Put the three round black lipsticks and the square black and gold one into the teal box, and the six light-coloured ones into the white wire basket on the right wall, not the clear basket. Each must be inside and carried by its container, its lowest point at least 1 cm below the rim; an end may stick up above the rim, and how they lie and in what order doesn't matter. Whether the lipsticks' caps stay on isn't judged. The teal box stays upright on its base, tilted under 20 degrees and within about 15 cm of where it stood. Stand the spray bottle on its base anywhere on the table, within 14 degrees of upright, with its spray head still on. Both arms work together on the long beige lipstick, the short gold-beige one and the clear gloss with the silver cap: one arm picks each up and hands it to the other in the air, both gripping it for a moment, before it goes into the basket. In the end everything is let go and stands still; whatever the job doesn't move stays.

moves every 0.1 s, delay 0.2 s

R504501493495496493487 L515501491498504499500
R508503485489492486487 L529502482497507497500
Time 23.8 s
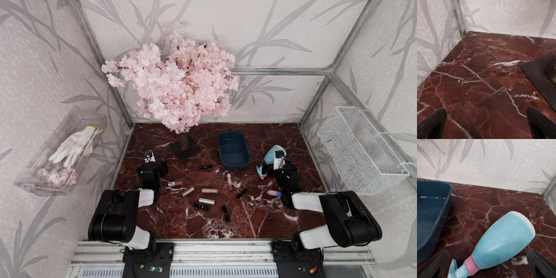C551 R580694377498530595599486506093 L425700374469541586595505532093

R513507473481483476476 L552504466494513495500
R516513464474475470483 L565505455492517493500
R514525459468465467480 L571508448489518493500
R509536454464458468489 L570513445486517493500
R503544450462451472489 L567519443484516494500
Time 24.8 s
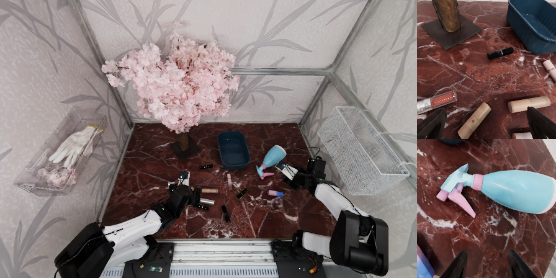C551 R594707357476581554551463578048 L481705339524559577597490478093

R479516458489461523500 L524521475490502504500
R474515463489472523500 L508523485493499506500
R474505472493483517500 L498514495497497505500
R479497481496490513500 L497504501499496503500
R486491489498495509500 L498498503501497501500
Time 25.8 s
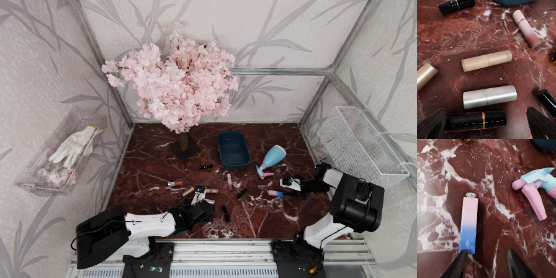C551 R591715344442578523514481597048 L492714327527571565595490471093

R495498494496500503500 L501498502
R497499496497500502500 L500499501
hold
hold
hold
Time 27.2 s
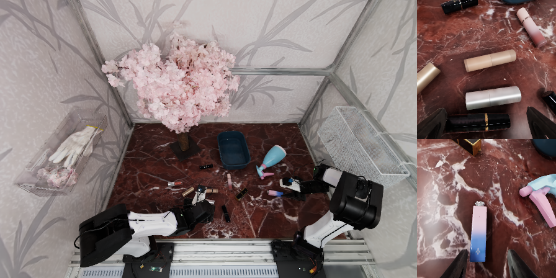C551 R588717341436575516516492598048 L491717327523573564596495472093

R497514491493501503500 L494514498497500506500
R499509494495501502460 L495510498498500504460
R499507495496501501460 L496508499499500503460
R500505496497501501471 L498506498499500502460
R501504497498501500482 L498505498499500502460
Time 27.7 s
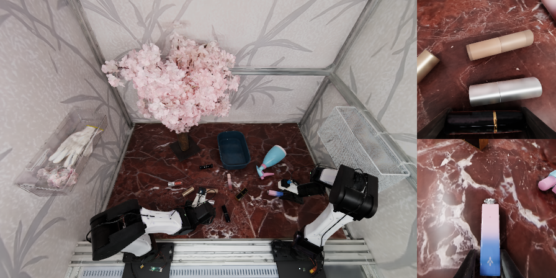C551 R587722339433573510516501599019 L489722327517576562596501472077

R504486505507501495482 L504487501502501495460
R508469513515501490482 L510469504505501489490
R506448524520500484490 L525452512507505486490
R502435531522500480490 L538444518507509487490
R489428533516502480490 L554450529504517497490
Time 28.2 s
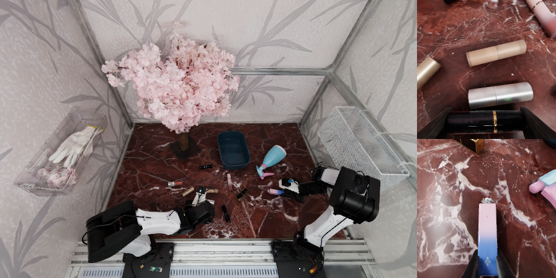C551 R589714342438576520517488598018 L492714328524572566596494472077

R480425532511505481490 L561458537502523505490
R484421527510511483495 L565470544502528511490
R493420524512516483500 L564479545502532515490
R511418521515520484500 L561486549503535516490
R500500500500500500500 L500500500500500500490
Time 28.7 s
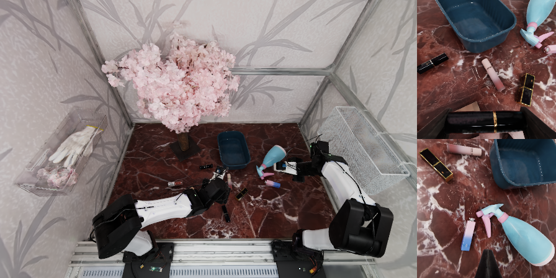C551 R580682356455580539509461592000 L517695346537567564588496452077

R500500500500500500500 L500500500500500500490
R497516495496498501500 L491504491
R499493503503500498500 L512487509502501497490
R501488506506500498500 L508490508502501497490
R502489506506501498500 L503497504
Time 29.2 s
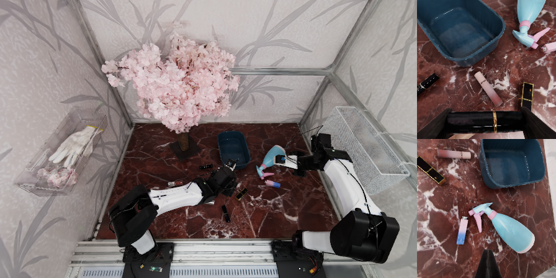C551 R580678356458582539512462592000 L521694350538569561585501447077

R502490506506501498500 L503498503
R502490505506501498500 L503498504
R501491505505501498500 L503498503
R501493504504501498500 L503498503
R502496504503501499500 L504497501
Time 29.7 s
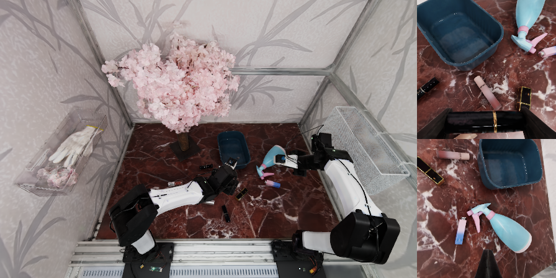C551 R579676356458581541511460591000 L521694351538569562585501447077

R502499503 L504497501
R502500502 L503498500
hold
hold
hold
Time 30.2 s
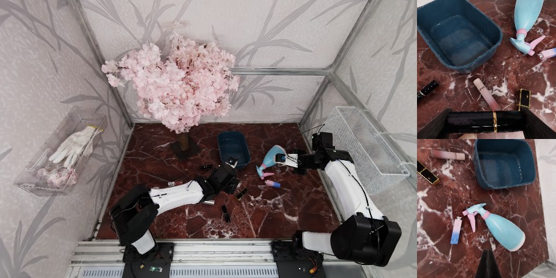C551 R580675358459580544511457590000 L522693351539568562584500446077

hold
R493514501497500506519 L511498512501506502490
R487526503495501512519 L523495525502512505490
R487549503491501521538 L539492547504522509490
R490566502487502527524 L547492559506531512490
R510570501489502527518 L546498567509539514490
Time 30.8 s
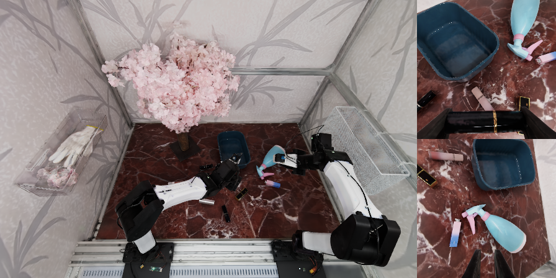C551 R578680358455578542515460590029 L529691360543567560580503440077

R526563499493502524506 L541506568511544516490
R527552495497500520500 L530515562513546515490
R519547489498498517500 L522520557515546514490
R502538484496496515500 L512522538513540512490
R493531483495495513500 L507520523511534509490
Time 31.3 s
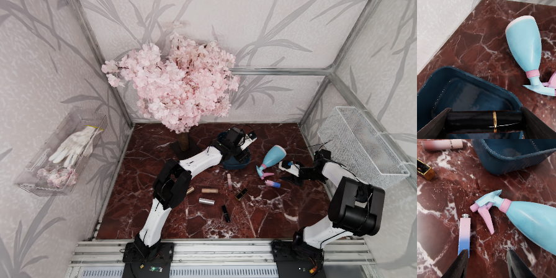C551 R590706358440571536532480593046 L546689395559563551546526415077

R489518487496496510500 L504515502505524506490
R489510490498497508500 L505508491501516504490
R491505491498498507500 L505504487499510502490
R491504491498498506500 L505503489498506501490
R491505491497499506500 L504505490497504501490
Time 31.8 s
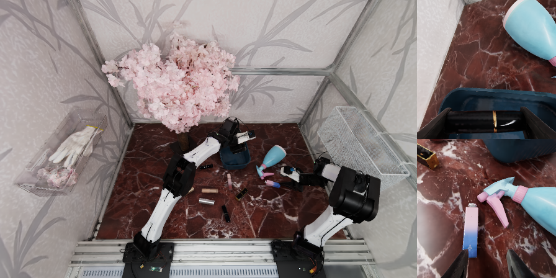C551 R590713356434568533530484594046 L547693403566563542521539410077

R492505491497499506500 L503505491497503501490
R492505491497499506500 L502505493497502500490
R495503494498499504500 L501503496
R497500495498500503500 L501503497
R498499497 L500502498
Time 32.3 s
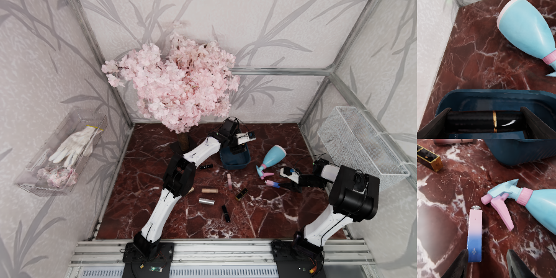C551 R588714355431566531530487594046 L547694402567563539518537409077

R499500498 L500503499
L499502500
L499502500
L499502500
L500502499
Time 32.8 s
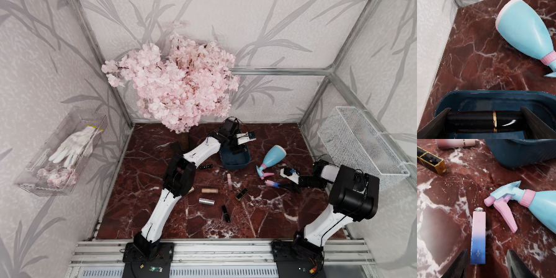C551 R588714354430565531530488595046 L547694401567563538517537409077

L500502499
L499502500
L499502500
L500502500
R499507498497500501500 L500514499498500502490
R498513495494500502500 L500525499496500504490
R497518493493500503500 L499539498494500505490
R497518493492500503500 L498547497493500506490
R497515494494500503500 L498543497494500505490
R498512495495500502500 L499536498495500505490
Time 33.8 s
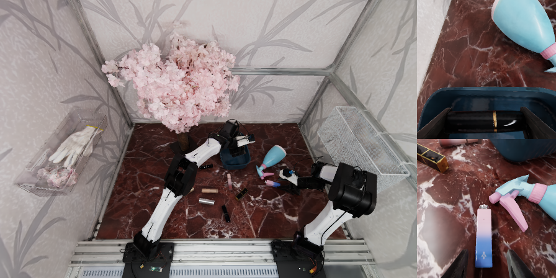C551 R587719352428564526530496595046 L547704401564568535516532407077

R499508497496500501460 L499530498496500504490
R499506498497500501460 L498528497496500504490
R500505499498500500472 L499518499498500503490
R501505499498500499482 L500509500
R502504499498499498482 L501503501500500501514
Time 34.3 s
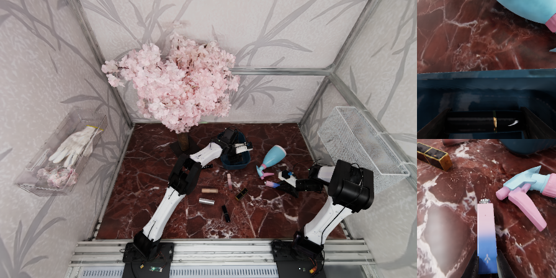C551 R586721351425562523531501595019 L545718399561574529514526404077

R502505499498499498482 L501503501500500501511
R502505498498499498490 L501503501500500501510
R502504499498499497490 L500505500
R503505498498499497490 L500505500
R503504498499499497490 L500505500
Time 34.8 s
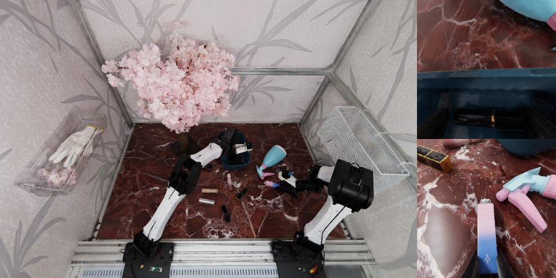C551 R586721351425561523531502595019 L546718399561574529515526405088

R506486506506499493490 L500499501501500501500
R508468513514499489490 L500493501501500500500
R504445524518499483490 L500479501503500499500
R497426534522498481490 L501465503506500497500
R483413537520500481490 L500445502507499495500
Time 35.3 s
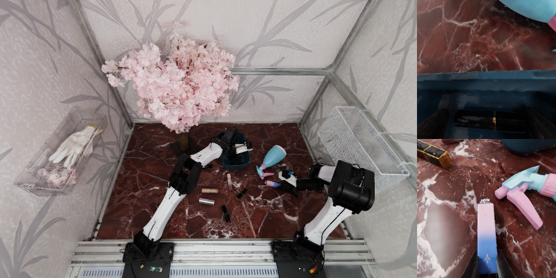C551 R588717352431567526530494595019 L546718400561574529515526405088

R475408535517503482490 L498425501509498493500
R481405528516508483490 L490408491507495492488
R490402524517512484490 L482397483504491492488
R509401520520516483490 L470409464497485494478
R521401515522517482490 L462428449490481497484
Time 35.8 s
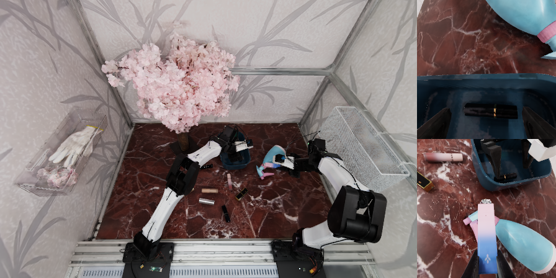C551 R580684365450576542521464591019 L544704397562571532518527405076

R535404509524518481490 L468460433484477499480
R543405505525517480490 L479481428481475501488
R551410497525516479490 L501504428481473501490
R557413491524516478490 L516518432483472501500
R561415485523515476490 L525527441487472501500
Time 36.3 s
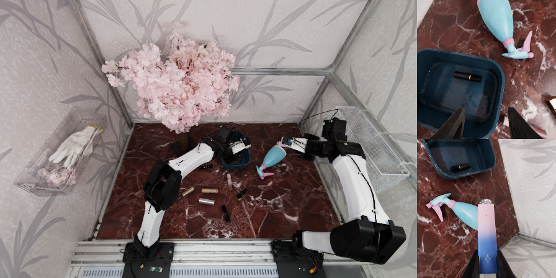C551 R593653369481572567526438574019 L535691372554578531539510408048

R561413482523514474490 L529528450491473500500
R561417485522511474490 L524527467496475499500
R559422489521509475490 L517533478497478500500
R558430497520505476490 L505534490498483502500
R558436507518502477490 L497529499499487503500
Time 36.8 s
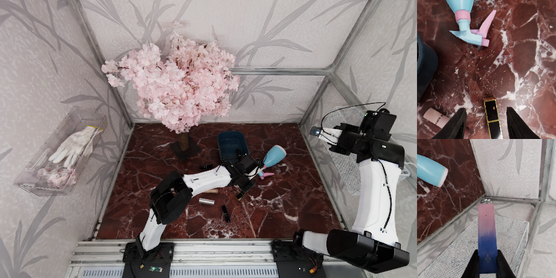C551 R620628364517558579521419555019 L548706345542586528558498418046

R558445520517499479490 L496512506502490501500
R555447528517495481490 L498500507503493499500
R543459529512493484490 L499494508503495498500
R533469526507492486490 L499493507503497498500
R517484519499492489490 L499493507503498498500
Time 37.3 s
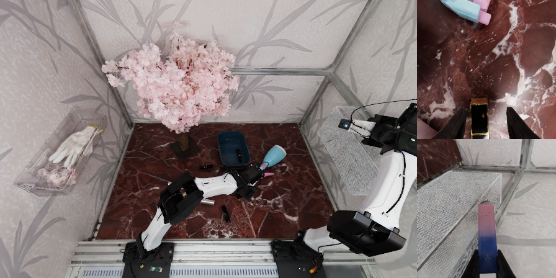C551 R647620369533550580512414549018 L547715344535589528566498425046

R507497512493492493490 L500493506504498498500
R500509505488494496490 L500493505503498498500
R498516501485496498490 L499494503502499498500
R497521500483497499490 L499494502
R497523501482497499490 L500493501
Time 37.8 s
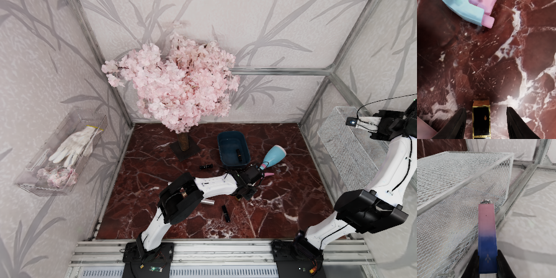C551 R655627374530562572507423563018 L547715345535588531567499426046

R497525500482498500490 L501492501
R498526499481498500490 L501491501
R498522499483498500490 L501492501
R499519499485498500490 L501494500
R497508498492498499490
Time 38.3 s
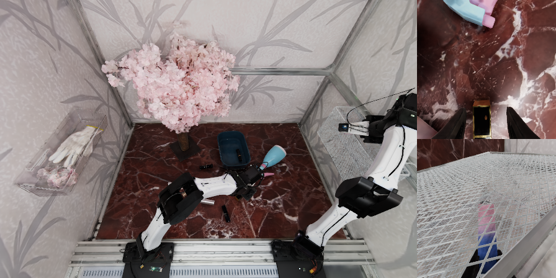C551 R655643374526582551510445583018 L547714345536588531567499426046

R496497498498498498490
R497490500502498497490 L499502500
R499488502504498497490
R499487503505498497490
R499487504505498497490 L499502500
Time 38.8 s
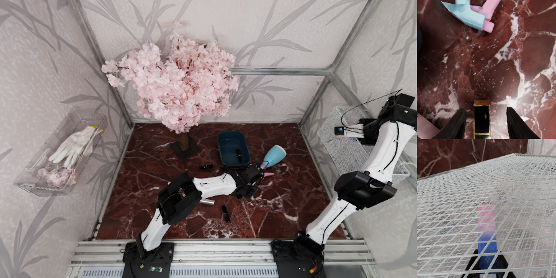C551 R654648373524588541511455589018 L548713345537587532567499426046

R499487504505498497490 L499502500
R500487504505499497490
R500487503505499497490
R499489502504500498490
R498491501503500499490
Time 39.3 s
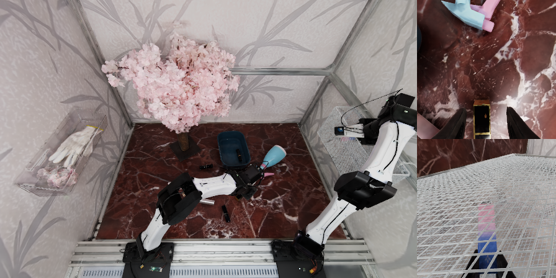C551 R655647373526587543509454588018 L547713345537588531567499426046

R498495500
R498498500
R498499500
R498499500
R498499500
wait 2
R499499500500500501514 L503501504500498500500
R499499500500500501512 L507502508500497499500
R499500500500500501510 L507502507
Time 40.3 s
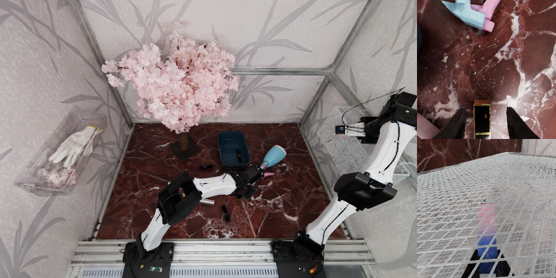C551 R655644374527585546508450587024 L547713345537587532567499426046

R500508500 L507502507
R499495499505500501500 L503512504499498501500
R499480499514500499500 L502520502498499503500
R498456499525499496500 L501526501497499504500
R500435501534499492500 L500527501497499505500
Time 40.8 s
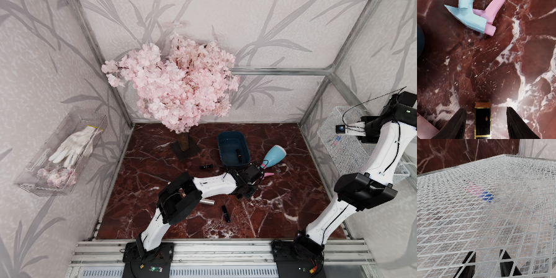C551 R653645373524585547508450586030 L548714346537587532568498427046

R502425504539500490500 L500524501497499504500
R503427508539499491500 L501519501498499503500
R498435508537499493500 L502515502499499502460
R494439505535499494500 L502512502499499502460
R476456495526499498500 L503510502499499501475
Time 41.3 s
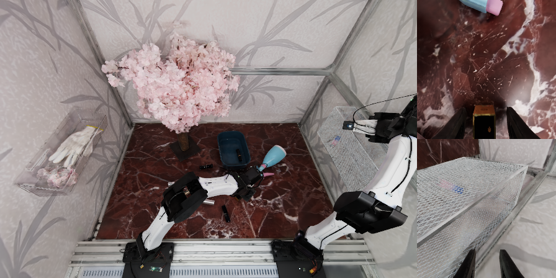C551 R650622371530557576503419559030 L546721345532590529568499427025

R460467486519500501500 L503509502499499501479
R444487478509500506500 L503509502499499501479
R432505474502500509500 L503509502499499501479
R432523473495501513500 L506489505501499497490
R435538473490502515500 L507469506504498494490
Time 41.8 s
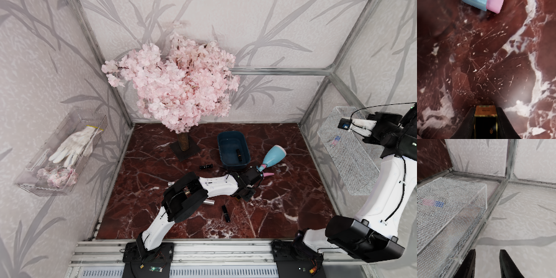C551 R630613364524542588503409542030 L547721346532590529568499427022

R439548476487502517500 L504450518506494491490
R440554478485501517500 L503431530509490488490
R441557481484501518500 L496420555511481487490
R442556483485500518500 L488420574513473488490
R443556485485500518505 L478436586512466490490
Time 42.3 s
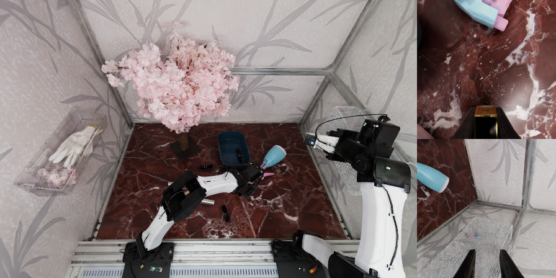C551 R596629353504557582514419556030 L548712353536587535574497432022

R443556487485500518505 L470454589511463492490
R441554489486500518505 L469479582508464495490
R439553491487500519500 L470500575506466497490
R437550494489500519500 L475509555504472499490
R435546496491500520500 L480507540503478499490
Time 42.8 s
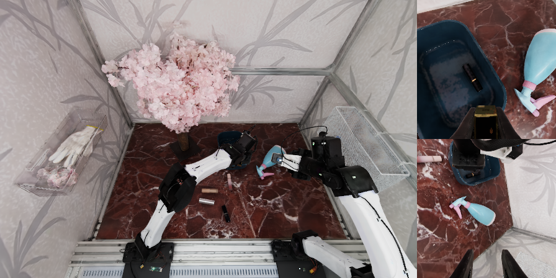C551 R568654344480574564521439577035 L540692389527574562595491469022

R432544498491499521500 L488498521503486499490
R429543500491498522500 L494491510503492499490
R425544501490497523505 L497491503503496500490
R421544500490496524505 L498492502502497501490
R419542499491495525500 L498492501502498501490
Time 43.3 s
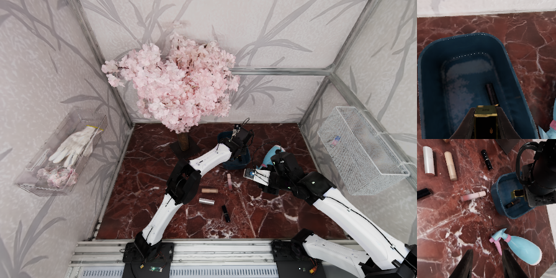C551 R542676337460579546523460589037 L535696399517573566598490486022

R416540499491494526500 L499493501
R418539499491494526500 L499495501
R419538499491494526500 L500496500
R431536499492495523500 L501497500
R442533499493496519500 L501498499
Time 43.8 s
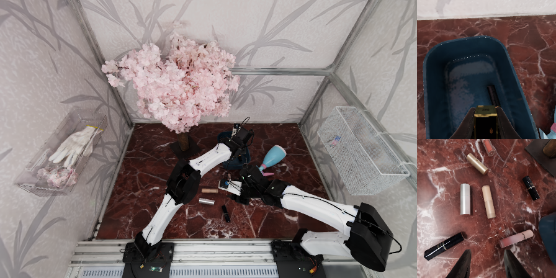C551 R514700331440576525520483597040 L534695399515572568599491487022

R460524501495498514500
R473520502496499509500
R484509503499500507500
R490504503500500505500
R493501503501500504500
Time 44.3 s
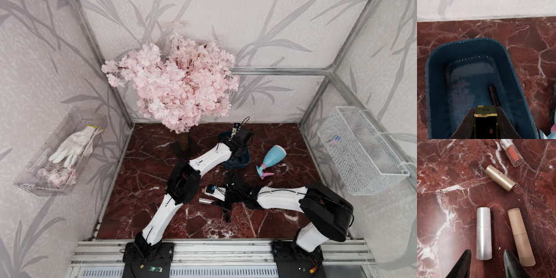C551 R501713329431571516518496598040 L534694399514572568599492488022

R496502502
R497504501
R498505501
R499505501
R499504500
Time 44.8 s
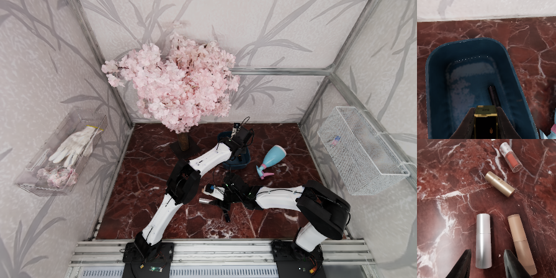C551 R500712330429569516518495598040 L534694399514572568599492488022

hold
hold
hold
hold
hold
